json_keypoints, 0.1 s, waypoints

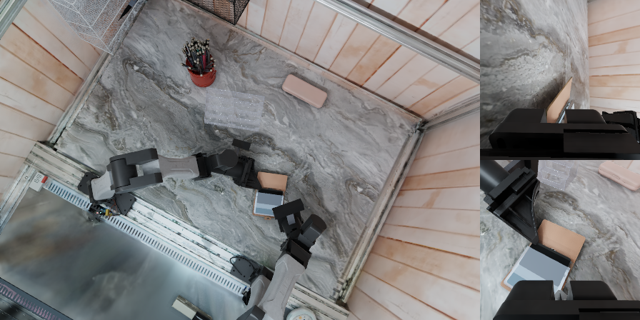R 239 -269 24, 51 52 -69, 73 -68 3, 0. L 267 -156 21, 26 -86 -44, -7 -47 88, 3. Camera 188 -124 1182, 12 6 -99, 47 -88 0
{"right": {"points": [177.5, -331.2, 106.2, 231.4, -262.1, 23.6, 246.0, -275.7, 24.2]}, "left": {"points": [236.0, -52.5, 73.5, 266.5, -160.9, 30.6, 268.1, -150.2, 10.6]}}

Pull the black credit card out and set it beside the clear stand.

{"right": {"points": [171.7, -329.3, 103.6, 221.3, -260.7, 18.0, 235.8, -274.4, 17.7]}, "left": {"points": [252.8, -46.0, 74.3, 275.2, -155.5, 29.4, 276.9, -146.1, 11.8]}}
